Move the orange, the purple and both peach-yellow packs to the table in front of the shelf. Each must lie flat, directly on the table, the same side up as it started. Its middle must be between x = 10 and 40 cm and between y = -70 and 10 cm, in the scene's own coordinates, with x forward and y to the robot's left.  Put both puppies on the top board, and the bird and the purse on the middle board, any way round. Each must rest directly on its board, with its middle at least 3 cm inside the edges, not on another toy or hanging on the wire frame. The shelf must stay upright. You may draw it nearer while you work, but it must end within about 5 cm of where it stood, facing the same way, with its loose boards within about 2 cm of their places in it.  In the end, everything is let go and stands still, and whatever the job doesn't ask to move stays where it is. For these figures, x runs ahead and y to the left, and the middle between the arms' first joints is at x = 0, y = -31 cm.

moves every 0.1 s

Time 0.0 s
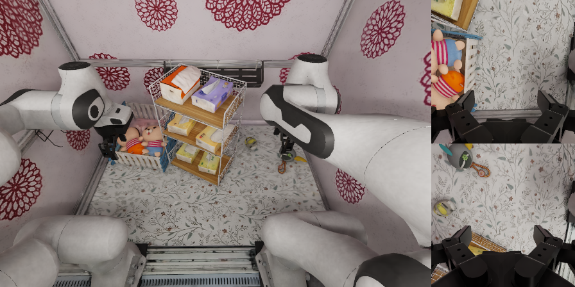C549 R561640371501600502504502400085e563559250 L411644368496600500497500400085e410559250

L508488506504509503491
L516476512508518507491
L527459520514530512482
L535447524518539515488
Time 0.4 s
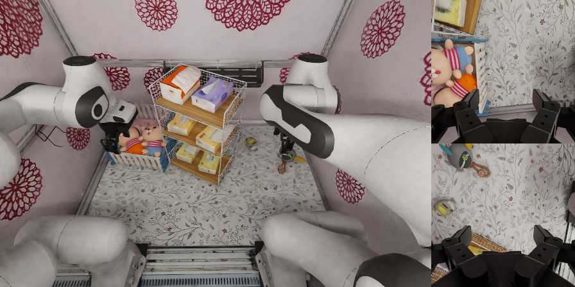C549 R561640371501600502504502400085e563559250 L415637372491599510479508402068e409560248

L539441526520543517479
L539439526521545518488
L538440526521545518476
L537442526520546518485
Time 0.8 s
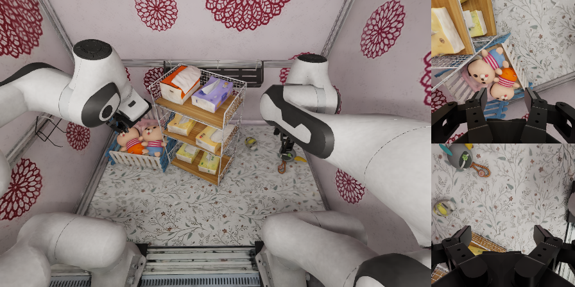C549 R561640371501600502504502400085e563559250 L426621379485593534442520421052e405563243

L537443527520546519475
L538443527520546519483
L539443527520545519479
L539443527519545519488
